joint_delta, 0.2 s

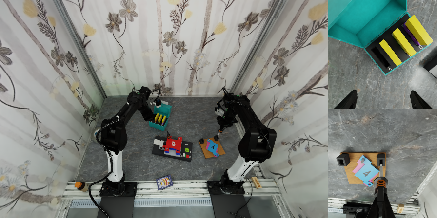R joints -5 101 92 -83 2 -17, 312 -335 166, -7 -3 -100, 21 -98 1, 7. L joints -18 117 108 -65 7 43, 430 149 155, 21 -18 -96, -87 -48 -11, 78. Camera -130 52 908, 63 -1 -78, -2 -100 0

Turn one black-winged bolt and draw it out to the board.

R496495490509493499493 L500500500500500500501
